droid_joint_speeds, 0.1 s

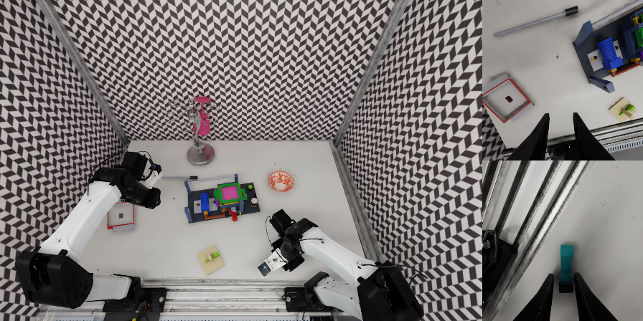R joints 32 66 32 -56 -10 -91, 113 -200 29, -9 14 -99, 84 55 0, 31. L joints -7 80 73 -68 2 8, 286 264 167, 25 -6 -97, -26 -97 0, 34. Camera -107 -60 880, 63 0 -77, 0 -100 -1

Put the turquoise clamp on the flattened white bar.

[0.02, 0.05, -0.09, 0.13, 0.00, 0.02, 0.64, 0.00, 0.00, 0.00, 0.00, 0.00, 0.00, 0.63]
